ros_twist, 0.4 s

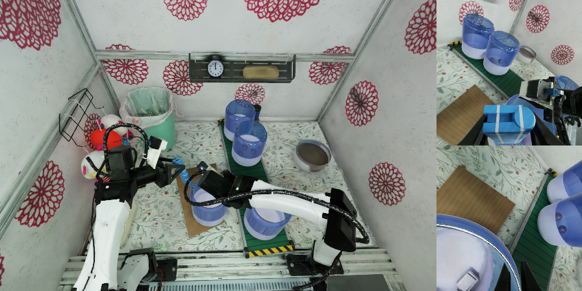R 278 40 186, 72 9 -69, 54 -69 47, 10. L 270 190 299, 51 -79 -34, -70 -61 38, 45. Camera -113 80 888, 62 -4 -78, -4 -100 2

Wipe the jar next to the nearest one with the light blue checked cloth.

right_twist: {linear: {x: -0.001, y: 0.000, z: 0.000}, angular: {x: 0.00, y: 0.00, z: 0.00}}
right_gripper: {position: 0.000}
left_twist: {linear: {x: 0.106, y: 0.034, z: -0.128}, angular: {x: 0.55, y: 0.95, z: 0.43}}
left_gripper: {position: 0.000}
